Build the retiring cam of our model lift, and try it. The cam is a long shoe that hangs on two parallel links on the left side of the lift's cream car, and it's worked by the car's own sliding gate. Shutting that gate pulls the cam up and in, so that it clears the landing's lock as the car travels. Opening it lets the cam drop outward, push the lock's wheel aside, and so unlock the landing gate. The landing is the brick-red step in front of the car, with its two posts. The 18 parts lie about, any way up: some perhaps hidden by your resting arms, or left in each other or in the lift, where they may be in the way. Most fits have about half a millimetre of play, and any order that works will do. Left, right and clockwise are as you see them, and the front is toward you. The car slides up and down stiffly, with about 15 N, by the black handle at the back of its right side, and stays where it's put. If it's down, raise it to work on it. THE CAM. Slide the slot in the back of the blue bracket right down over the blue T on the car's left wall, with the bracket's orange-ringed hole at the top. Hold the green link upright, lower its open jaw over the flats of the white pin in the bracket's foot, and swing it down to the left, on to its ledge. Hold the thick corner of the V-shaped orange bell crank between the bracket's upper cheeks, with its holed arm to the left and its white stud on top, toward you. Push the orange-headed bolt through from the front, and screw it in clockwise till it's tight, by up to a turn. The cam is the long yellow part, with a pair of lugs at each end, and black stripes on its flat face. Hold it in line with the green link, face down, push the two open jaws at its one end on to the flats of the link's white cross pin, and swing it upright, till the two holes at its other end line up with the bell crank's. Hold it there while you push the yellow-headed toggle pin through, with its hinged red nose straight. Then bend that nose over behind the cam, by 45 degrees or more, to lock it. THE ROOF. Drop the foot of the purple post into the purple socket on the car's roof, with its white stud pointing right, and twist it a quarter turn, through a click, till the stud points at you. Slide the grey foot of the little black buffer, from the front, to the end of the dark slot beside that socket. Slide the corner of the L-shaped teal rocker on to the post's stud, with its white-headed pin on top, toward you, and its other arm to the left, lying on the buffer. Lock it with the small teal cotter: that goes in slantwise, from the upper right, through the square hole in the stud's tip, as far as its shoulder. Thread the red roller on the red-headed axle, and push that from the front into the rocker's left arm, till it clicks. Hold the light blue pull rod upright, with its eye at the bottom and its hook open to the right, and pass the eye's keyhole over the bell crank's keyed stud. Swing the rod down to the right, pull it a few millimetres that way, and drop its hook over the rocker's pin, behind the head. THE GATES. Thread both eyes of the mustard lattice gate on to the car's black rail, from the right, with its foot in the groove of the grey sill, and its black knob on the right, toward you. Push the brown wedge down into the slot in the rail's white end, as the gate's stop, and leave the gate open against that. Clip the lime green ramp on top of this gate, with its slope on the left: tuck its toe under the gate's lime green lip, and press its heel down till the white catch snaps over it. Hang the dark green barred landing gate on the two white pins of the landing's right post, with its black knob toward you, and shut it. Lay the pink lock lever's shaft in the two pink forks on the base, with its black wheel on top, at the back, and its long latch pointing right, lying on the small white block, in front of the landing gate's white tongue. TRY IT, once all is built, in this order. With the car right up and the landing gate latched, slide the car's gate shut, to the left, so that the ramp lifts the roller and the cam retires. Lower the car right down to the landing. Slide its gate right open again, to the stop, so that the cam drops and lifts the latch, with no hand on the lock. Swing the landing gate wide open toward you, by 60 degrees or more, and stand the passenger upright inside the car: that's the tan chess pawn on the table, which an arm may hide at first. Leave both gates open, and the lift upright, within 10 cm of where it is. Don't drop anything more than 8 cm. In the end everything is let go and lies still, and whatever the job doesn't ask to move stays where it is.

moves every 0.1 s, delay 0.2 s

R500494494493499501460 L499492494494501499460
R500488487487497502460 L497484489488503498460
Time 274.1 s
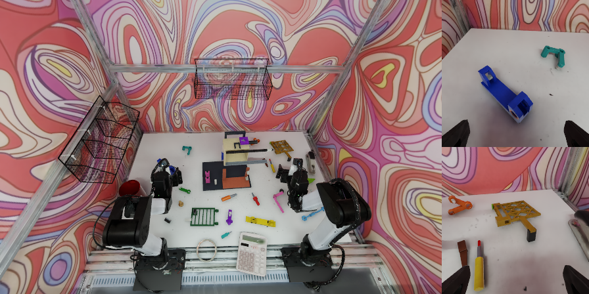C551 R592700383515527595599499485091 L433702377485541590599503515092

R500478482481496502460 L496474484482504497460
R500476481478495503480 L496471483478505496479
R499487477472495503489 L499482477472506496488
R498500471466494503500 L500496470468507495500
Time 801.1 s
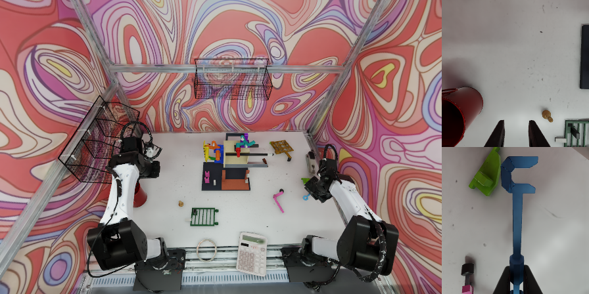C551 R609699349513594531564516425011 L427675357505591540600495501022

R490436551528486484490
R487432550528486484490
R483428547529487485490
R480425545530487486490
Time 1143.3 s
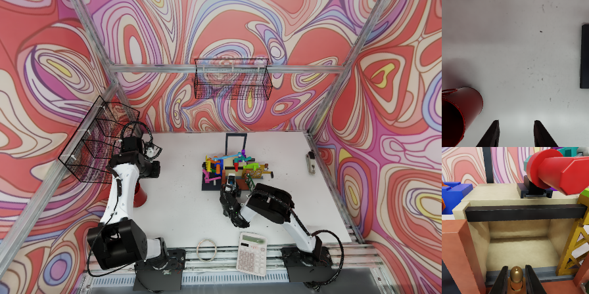C551 R516709372510508599599498490016 L427675358505592540600495500033

R501501510
R501500509
R501500505
R502500503
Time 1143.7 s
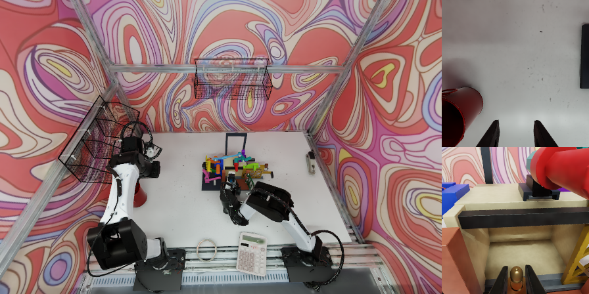C551 R516709375510508599599499490016 L427675358505592540600495500033

R502501501
R502500501
R502500501
R503500501
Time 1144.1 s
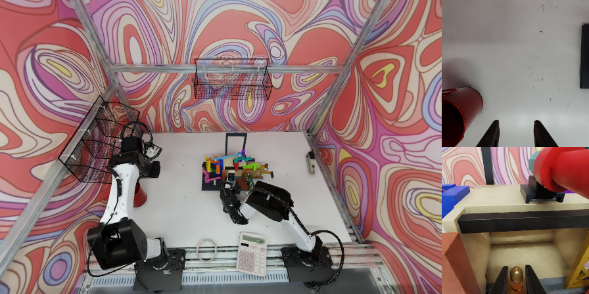C551 R515709376510508599600499491016 L427675358505592540600495500033

R502500501
R502501500
hold
hold
hold
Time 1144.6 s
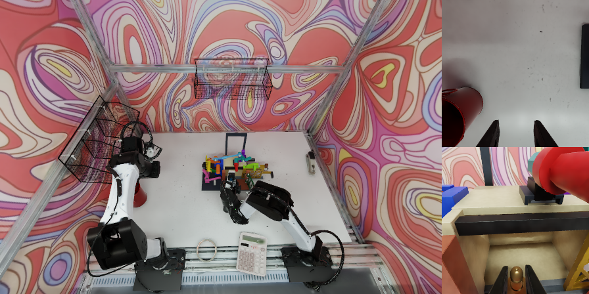C551 R516709376510507599600499490016 L427675358505592540600495500033

hold
R501501504
R501502509
R501502509
R500501510
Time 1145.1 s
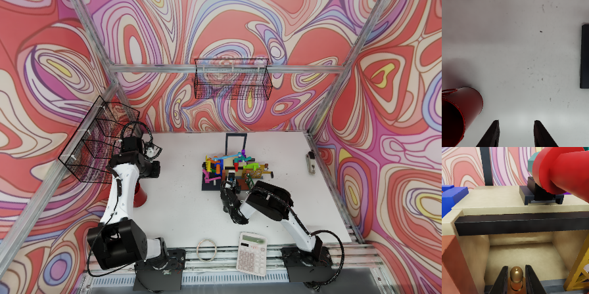C551 R516709377510508599600499490016 L427675358505592540600495500033

R497499509
R497499510
R497499508500500500490
R499502508
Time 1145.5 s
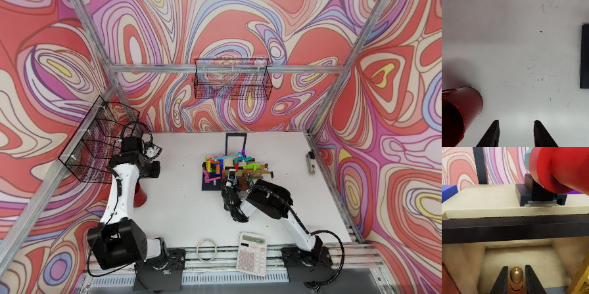C551 R517710379510508599600499490016 L427675358505592540600495500033

R498504507
R498504505
R498504504
R499504502
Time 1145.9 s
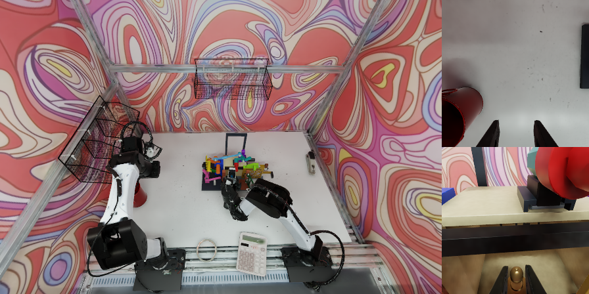C551 R517710381510507599599500490016 L427675358505592540600495500033

R499504502
R499504502
R499504502
R500504502
R500504501
R500504500
